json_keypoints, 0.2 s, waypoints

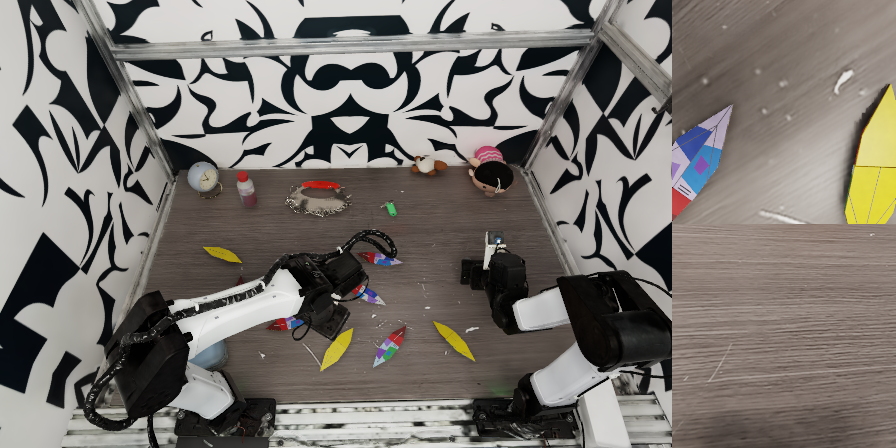R 357 -304 48, 85 -16 -51, -9 -98 16, 95. L 177 112 101, 18 -3 -98, -51 -85 -7, 57. Camera -148 70 882, 60 1 -80, 1 -100 -1
{"right": {"points": [255.7, -284.3, 108.6, 362.6, -247.6, 38.3, 351.9, -360.5, 57.0]}, "left": {"points": [154.8, 114.8, 219.1, 156.9, 78.5, 98.4, 196.7, 144.6, 103.9]}}

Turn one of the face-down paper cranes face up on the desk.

{"right": {"points": [255.8, -284.3, 108.6, 362.6, -247.6, 38.4, 351.9, -360.5, 57.1]}, "left": {"points": [145.9, 99.4, 223.1, 132.5, 68.0, 101.8, 175.5, 132.3, 105.1]}}
